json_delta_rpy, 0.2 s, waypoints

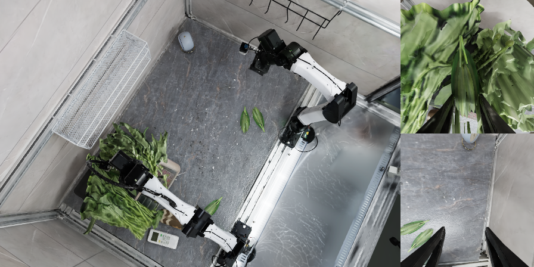R 318 -406 209, 46 -12 -88, 12 -97 20, 70. L 534 267 184, 39 14 -91, 30 -95 -1, 43. Camera 235 199 1312, 11 -19 -98, -86 -50 0

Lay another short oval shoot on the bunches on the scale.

{"right": {"position": {"x": 0.0, "y": 0.0, "z": -0.1}}, "left": {"position": {"x": -0.1, "y": 0.0, "z": 0.4}, "grip": 0.59}}
